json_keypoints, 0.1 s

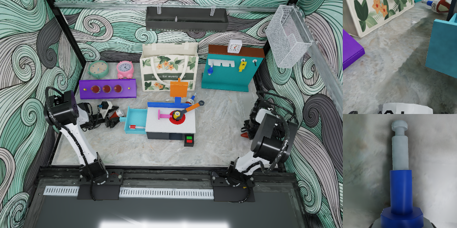R 226 -442 26, 5 -25 -97, -99 -16 -1, 44. L 344 278 26, 50 -84 -24, -86 -51 0, 74. Camera -194 -12 931, 51 0 -86, 1 -100 1
{"right": {"points": [219.7, -412.0, 142.2, 257.4, -436.7, 26.5, 194.2, -447.0, 25.8]}, "left": {"points": [284.4, 378.5, 54.7, 303.3, 254.2, 26.2, 384.5, 302.3, 26.5]}}

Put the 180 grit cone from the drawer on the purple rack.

{"right": {"points": [218.7, -410.4, 143.4, 234.9, -438.1, 27.3, 215.2, -441.7, 27.1]}, "left": {"points": [284.4, 378.5, 54.7, 305.1, 255.2, 26.2, 382.7, 301.2, 26.5]}}
